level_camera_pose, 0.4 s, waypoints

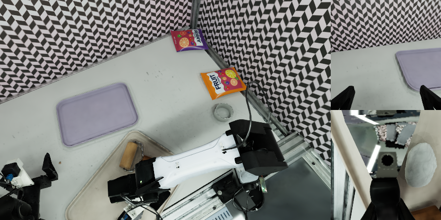R -47 749 94, -3 100 0, -74 -2 67, 28. L -430 692 186, -28 15 95, 96 2 28, 93. Camera 804, 0 88 47, 100 1 0
R488687274497600500426498567028 L392673297472515595596502528093

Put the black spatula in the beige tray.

R489694273500600500425500566010
